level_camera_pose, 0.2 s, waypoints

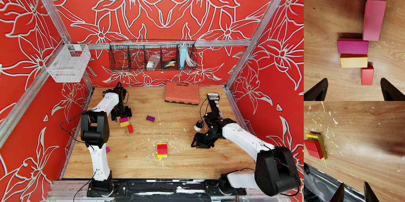R 229 788 306, -46 88 -6, 89 46 -1, 33. L -210 794 496, 0 100 -1, 97 1 25, 81. Camera 869, -2 78 63, 100 2 0
R557697326454588494589546499033 L448699374500600499597501525081

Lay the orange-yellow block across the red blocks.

R558696327454589498589546500032 L447702374501600499596500529081
